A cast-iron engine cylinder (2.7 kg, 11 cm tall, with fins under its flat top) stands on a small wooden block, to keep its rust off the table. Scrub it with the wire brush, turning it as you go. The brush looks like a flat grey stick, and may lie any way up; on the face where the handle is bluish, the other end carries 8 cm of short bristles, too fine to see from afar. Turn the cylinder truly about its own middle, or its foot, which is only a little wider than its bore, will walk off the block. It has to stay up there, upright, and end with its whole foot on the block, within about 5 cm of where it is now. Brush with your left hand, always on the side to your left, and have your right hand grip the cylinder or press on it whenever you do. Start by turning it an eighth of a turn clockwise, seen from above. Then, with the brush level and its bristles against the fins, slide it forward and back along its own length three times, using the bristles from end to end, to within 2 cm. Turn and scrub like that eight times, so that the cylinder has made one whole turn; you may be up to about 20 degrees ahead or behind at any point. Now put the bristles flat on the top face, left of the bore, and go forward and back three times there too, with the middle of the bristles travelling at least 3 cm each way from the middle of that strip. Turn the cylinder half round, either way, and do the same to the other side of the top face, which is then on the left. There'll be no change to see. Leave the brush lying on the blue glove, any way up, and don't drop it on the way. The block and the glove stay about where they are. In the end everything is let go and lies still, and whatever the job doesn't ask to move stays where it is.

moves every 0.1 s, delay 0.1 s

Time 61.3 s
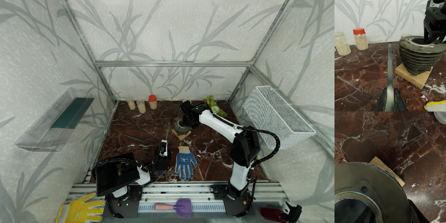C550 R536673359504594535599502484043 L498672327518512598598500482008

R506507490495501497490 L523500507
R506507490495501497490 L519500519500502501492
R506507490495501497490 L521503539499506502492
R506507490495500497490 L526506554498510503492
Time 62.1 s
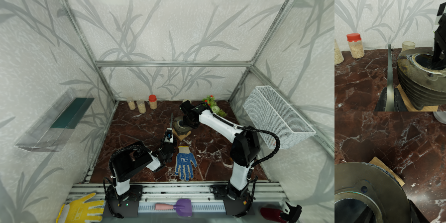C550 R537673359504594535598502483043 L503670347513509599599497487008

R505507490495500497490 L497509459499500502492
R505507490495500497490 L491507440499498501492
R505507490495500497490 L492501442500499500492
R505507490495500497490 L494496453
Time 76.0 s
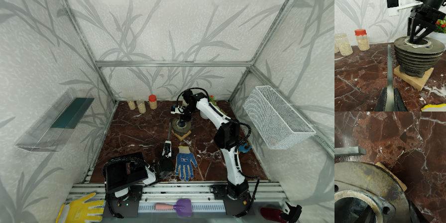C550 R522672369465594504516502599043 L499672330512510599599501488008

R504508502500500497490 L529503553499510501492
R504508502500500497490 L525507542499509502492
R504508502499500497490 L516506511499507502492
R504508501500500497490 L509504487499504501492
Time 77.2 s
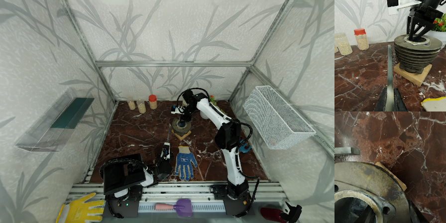C550 R523672369465593506520501598043 L496673324515511598599502485008

R514510499498521496490 L492496508500502498492
R514510498497522496490 L497497504
R514510497497523496490 L501498501
R513510496496523497490
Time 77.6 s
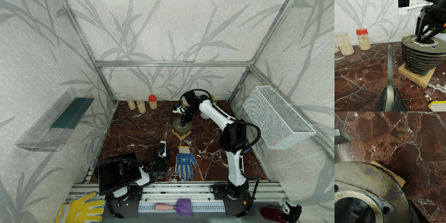C550 R526672369467593513536500593043 L493672326516511598599500484008

R512511495496523497490
R511511494495523497490
R510511493495523497490
R509511492495522498490
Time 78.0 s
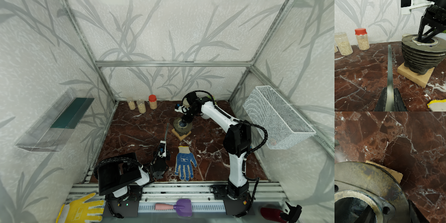C550 R529672369470594519552500585043 L493672326517511598599501483008

R508511491496523498490
R507511490496523497490
R505511490496523497490
R505511490495522497490
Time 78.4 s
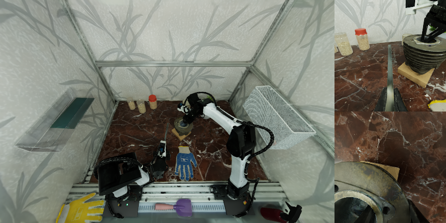C550 R533672368474594523568501574043 L493672327517511598599501483008

R504510490496522497490
R503510489497522497490
R501510491497518497490
R500510493497514497490
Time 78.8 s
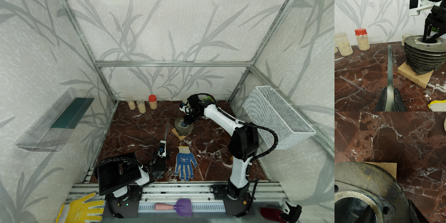C550 R534672366478594526578502562043 L493672327517511598599501483008

R499510495497510497490
R499510495498508497490
R499510495498508497490
R499510495498507498490
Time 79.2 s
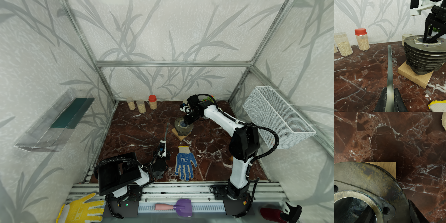C550 R534672366478594526579502561043 L493672327517511598599501483008

R499510496497507497490
R499510496497507497490
R498510496497507497490
R498510496497506498490
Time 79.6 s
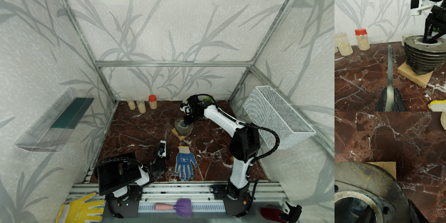C550 R534672366479594526580501560043 L493672327517511598599501483008

R498510496497505498490
R499510497497505498490
R498510496497505498490 L516500495501498500492
R498510496497505498490 L532500490502496500492
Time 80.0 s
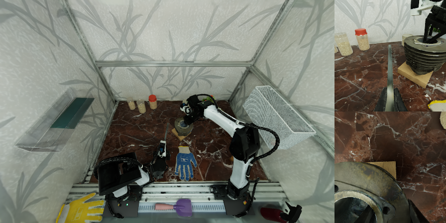C550 R534672366479594526581501559043 L493672327516511598599501483008

R498510496497505498490 L542500489502496500492
R498510496497505498490 L539503490501496501492
R498510496497505498490 L523505506500498502492
R498510496498505498490 L521504518
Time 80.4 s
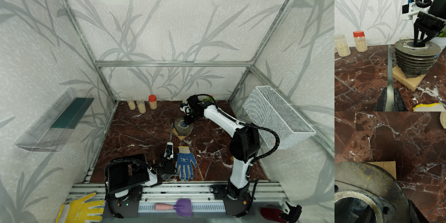C550 R535672366479594526581501559043 L503671325510508599599500490008

R498510496498504498490 L523506538499507502492
R498510496498504498490 L528507554498511503492
R498510496497504498490 L526509551498510503492
R498510496497504498490 L523509542498509504492
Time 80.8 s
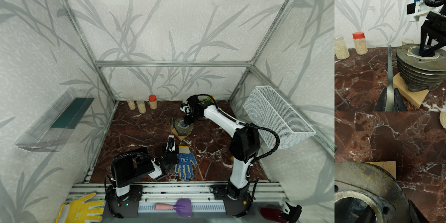C550 R535672366479594526581501559043 L505670341508507599600498492008

R498510496498504498490 L515509510498506503492
R498510496498504498490 L508508486498503503492
R498510497498504498490 L502508458498501502492
R498510497497504498490 L497506439499499501492
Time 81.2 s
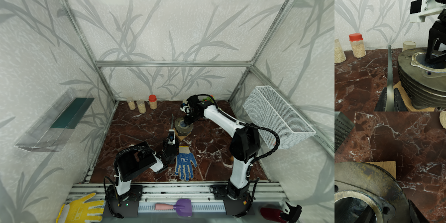C550 R535672366479594526581501559043 L505671343508508599600500492008

R498510497497504498490 L498501441500499500492
R498510497497504498490 L499498452500500498492
R498510497498504498490 L508497484500503497492
R498510497497504498490 L515499508499507498492
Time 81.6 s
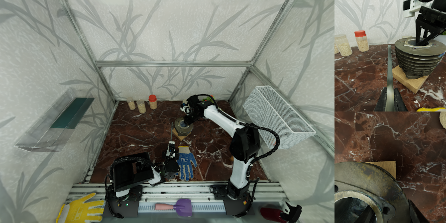C550 R535672366479594526581501558043 L504672325509508599600502491008

R498510497498504498490 L521501536499509500492
R498509497498503498490 L527502555499511501492
R498510497498503498490 L526506553499510502492
R498509497498503498490 L522509542498509503492
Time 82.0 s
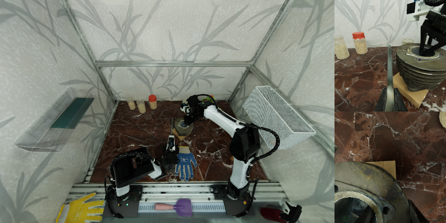C550 R535672365480594526582501558043 L505671338508508599600499492008

R498510497498503498490 L515508510498506502492
R498510497498503498490 L508506486499503502492
R498510497498503498490 L502506458499500501492
R498509497498503498490 L496505439499498501492
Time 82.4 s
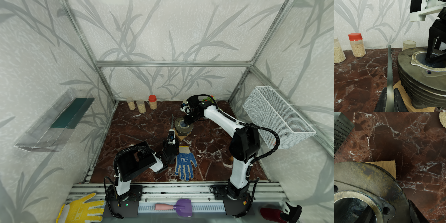C550 R535672365480594526582501558043 L505672343509509599600500491008

R498510497498503498490 L497500441
R498509497498503498490 L499496453501500497492
R498509497498503498490 L508497485500503498492
R497509498498503498490 L515500508499507499492
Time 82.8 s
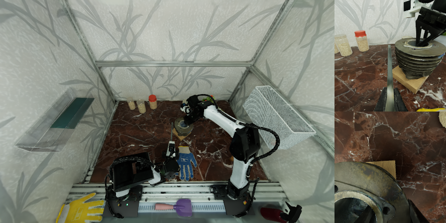C550 R535672365480594526582501558043 L504672325508508599600502491008

R497509498498503498490 L521500536499510499492
R497509498498502498490 L527501554499511500492
R497509498498502498490 L526504552499510501492
R497509498498502498490 L523508542498509503492
